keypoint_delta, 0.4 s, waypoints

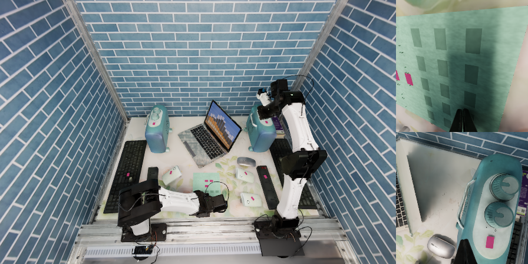R 336 602 624, -9 86 51, 96 -6 27, 0. L 26 869 260, 5 91 42, 3 42 -91, 0. Camera 884, 0 77 64, 100 0 0

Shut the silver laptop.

R454528525495506485489502495 L500504499500504493500505494
